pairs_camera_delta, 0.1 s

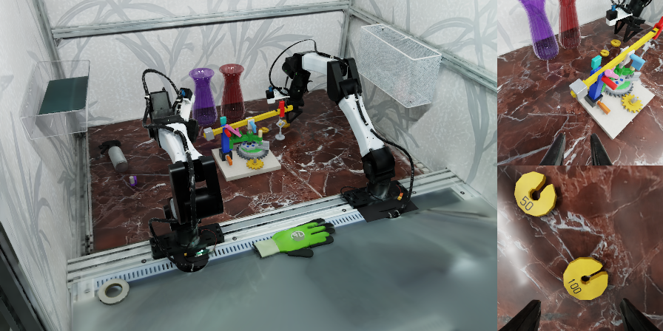R 159 -200 1637, -24 80 55, -4 -58 82, 70. L -171 -113 1231, 29 -12 95, 95 18 -26, 24. Camera 861, 0 -80 -60

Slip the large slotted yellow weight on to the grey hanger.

R: position x=-7 y=+6 z=+9 rotation rx=+1.1 ry=+0.0 rz=+0.7 grip=+1 | L: rotation rx=+0.0 ry=-0.1 rz=-0.1 grip=+1
